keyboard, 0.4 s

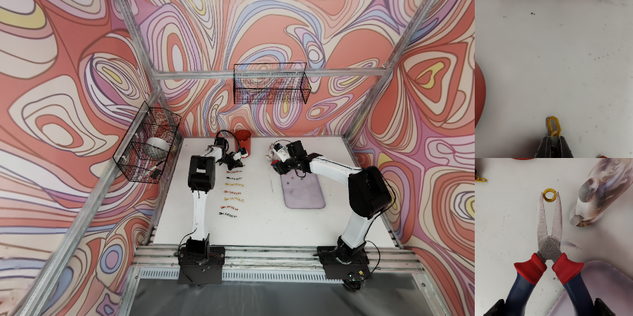R 199 783 576, -34 79 51, 80 -3 59, 66. L -12 865 645, 68 71 15, 23 -1 -97, 7. Camera 880, -3 78 63, 100 4 0

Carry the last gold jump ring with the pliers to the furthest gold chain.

R> a41 f11 w21 q14 x6 L> w1 x2
